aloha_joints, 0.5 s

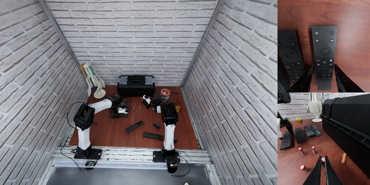R joints 7 125 63 34 -56 -24, 471 -115 69, 40 87 -28, 91 -41 0, 9. L joints -26 117 80 -51 4 57, 338 121 22, 1 -9 -100, -99 -11 0, 55. Camera -112 -102 932, 63 2 -77, 3 -100 -1
[-0.445, 2.037, 1.405, -0.889, 0.066, 0.987, 0.58, 0.126, 2.179, 1.096, 0.593, -0.983, -0.420, 0.10]

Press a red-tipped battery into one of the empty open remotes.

[-0.452, 1.947, 1.460, -1.017, 0.078, 0.964, 0.64, 0.172, 1.937, 1.203, -0.197, -0.925, -0.945, 0.00]
